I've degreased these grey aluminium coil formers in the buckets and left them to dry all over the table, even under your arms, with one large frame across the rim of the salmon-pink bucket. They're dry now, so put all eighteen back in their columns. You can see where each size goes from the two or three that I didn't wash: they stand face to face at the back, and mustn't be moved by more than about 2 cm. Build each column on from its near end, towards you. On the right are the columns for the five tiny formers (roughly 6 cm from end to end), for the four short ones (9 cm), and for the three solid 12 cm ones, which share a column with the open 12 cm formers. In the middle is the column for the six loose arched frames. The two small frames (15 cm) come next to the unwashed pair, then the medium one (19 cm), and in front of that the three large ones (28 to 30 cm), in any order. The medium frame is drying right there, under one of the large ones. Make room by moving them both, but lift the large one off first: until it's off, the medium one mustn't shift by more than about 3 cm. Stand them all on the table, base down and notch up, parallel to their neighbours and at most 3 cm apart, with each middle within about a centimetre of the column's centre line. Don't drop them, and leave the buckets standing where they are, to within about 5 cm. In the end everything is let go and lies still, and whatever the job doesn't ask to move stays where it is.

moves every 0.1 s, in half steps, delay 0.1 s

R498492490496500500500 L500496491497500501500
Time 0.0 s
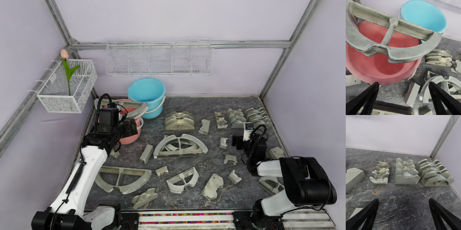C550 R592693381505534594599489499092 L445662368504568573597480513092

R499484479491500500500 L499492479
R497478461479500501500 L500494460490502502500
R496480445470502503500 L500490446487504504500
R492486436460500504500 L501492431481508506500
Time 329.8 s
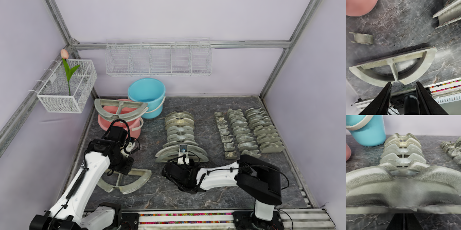C550 R511701351498547588600500503005 L446686328503599516595502468046

hold
hold
hold
hold
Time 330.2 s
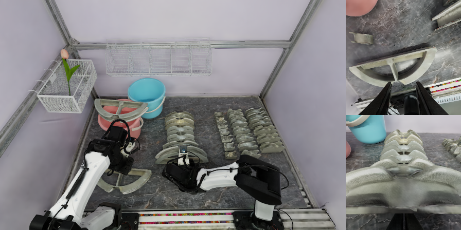C550 R511702351496548587600501504005 L446686328503599516595502468046

hold
R500500500500500500530 L494502499497496501500
R500502500500500500530 L487506498496494500500
R502504496498500499521 L476512495490486502500
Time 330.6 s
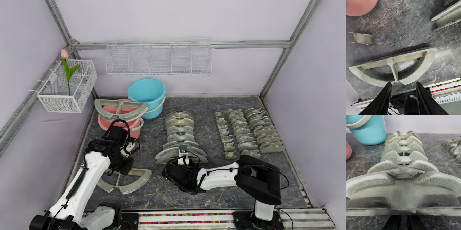C550 R510701351496547588600502503022 L446686328503599516595502468046

R504508491496498496500 L468520493486482502500
R505506480495498493500 L461526489481478502500
R505500471495498493500 L460528487482476500500
R513490457495500493500 L460530487482476500500
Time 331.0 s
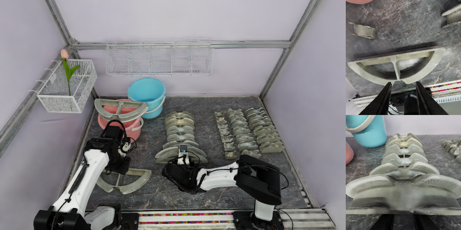C550 R510701351496546589600504502033 L442689328501599510597501477046

R515480443495500493500 L462532490485478499500
R520476434493500487500 L471534495489482499500
R525480437490500484500 L481532497494488499500
R530486444489502481500 L487528503498492499500
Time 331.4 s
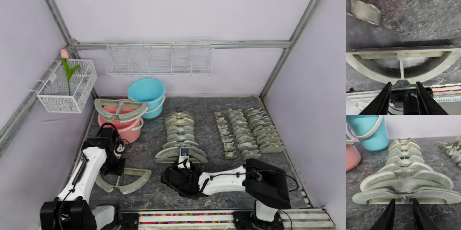C550 R509695345495544590600507502033 L436694326501600502599500488046

R533496456490502479500 L490518506
R528498467489500481500 L492516503
R521498475491498482500 L495512502498496499500
R513494478492496485500 L496512498
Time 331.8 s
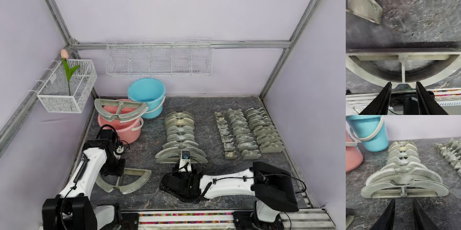C550 R511691340497544590600506500033 L435697326501600502599500490046

R509494478491494487500 L496510498
R509496478491494487500 L496510496
R508498479491494487500 L496508496496498500500
R508498479491494487500 L496508496
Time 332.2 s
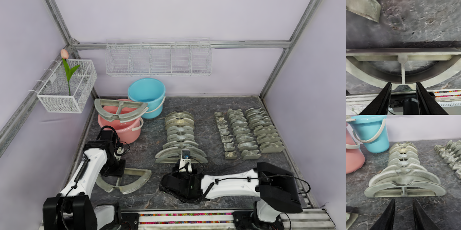C550 R511688339496544590600506501033 L435698326501600502599500490046

R508500479491494487500 L497506496
R509504482491496487500 L496506498
R511508483491496487500 L496504498
R512512486490496484500 L496504498
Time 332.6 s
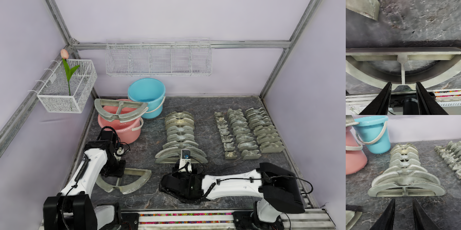C550 R510686338495544590600508502033 L435699325501600501599499490046

R512514486490496484500 L496504498
R512514486490496484500 L496502498
R512514486492496485500
R512516486491496487500
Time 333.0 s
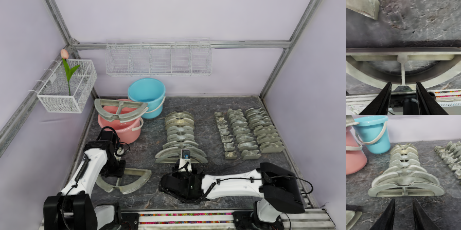C550 R510685338496544590600506502033 L435700325501600500600499490046

R510516489492496489500
R508512493493496492500
R503508495494498495500
R502506496
